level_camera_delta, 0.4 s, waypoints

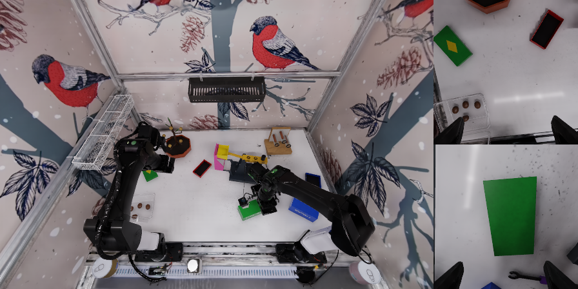R 182 800 301, -7 100 -4, -27 2 96, 84. L -255 652 409, 3 96 28, 99 0 -11, 90. Camera 899, -2 77 64, 100 2 0

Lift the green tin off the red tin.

R470496502502492501499 L500500499498501500500
